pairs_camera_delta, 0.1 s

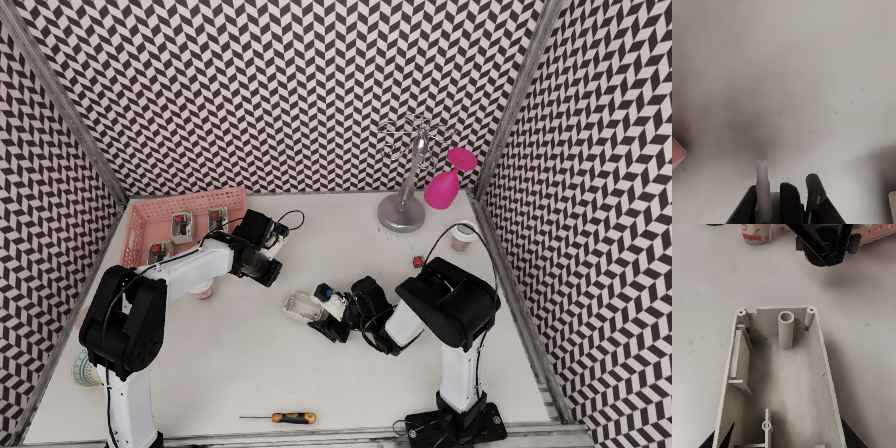R -46 225 928, -82 6 57, 37 -71 60, 56. L -172 124 966, 16 30 94, 86 43 -28, 27. Camera 874, 0 -65 -76

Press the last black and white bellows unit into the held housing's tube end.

R: grip=-41 | L: position x=-2 y=+14 z=+17 rotation rx=-1.6 ry=-0.6 rz=+0.4 grip=-27
